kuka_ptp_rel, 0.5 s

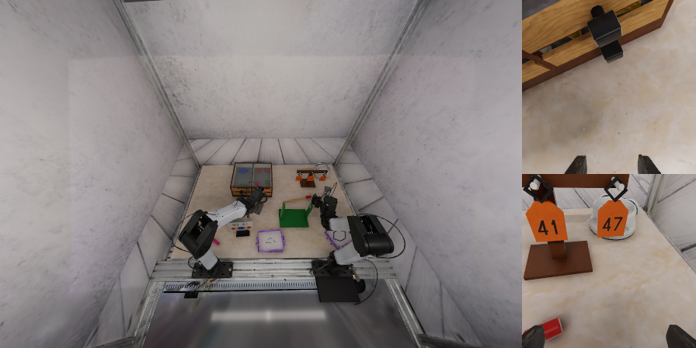R joints 2 89 21 45 17 2, 382 -342 95, 89 -26 -37, -25 -96 8, 88. L joints -39 95 59 -25 -12 -9, 328 87 86, 51 -13 -85, -42 -90 -11, 36. Camera -117 59 902, 65 -1 -76, -1 -100 0

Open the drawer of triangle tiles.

L: PTP_REL {A1 -3.00, A2 10.90, A3 1.20, A4 12.52, A5 -10.82, A6 -12.24}
L: GRIP(36.9)
